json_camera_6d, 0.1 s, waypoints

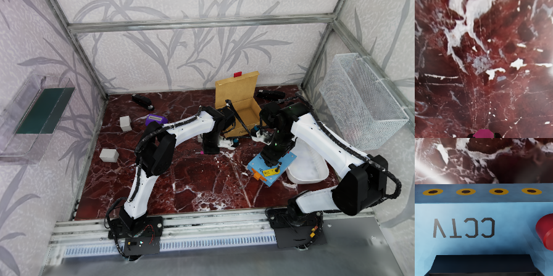R 250 77 810, 5 58 82, 73 -58 37, 64. L 9 59 949, -7 51 86, 4 86 -51, 14. Camera 872, -2 -57 -82
{"right": {"position": [0.250, 0.077, 0.810], "rotation": [-0.682, -0.579, 0.447, 0.730, -0.576, 0.367], "gripper": 0.064}, "left": {"position": [0.009, 0.059, 0.949], "rotation": [0.997, 0.000, 0.081, 0.042, 0.860, -0.509], "gripper": 0.014}}

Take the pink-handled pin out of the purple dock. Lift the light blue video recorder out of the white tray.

{"right": {"position": [0.247, 0.076, 0.810], "rotation": [-0.687, -0.589, 0.426, 0.726, -0.575, 0.377], "gripper": 0.022}, "left": {"position": [-0.008, 0.089, 0.972], "rotation": [0.989, 0.049, 0.142, 0.036, 0.838, -0.545], "gripper": 0.000}}
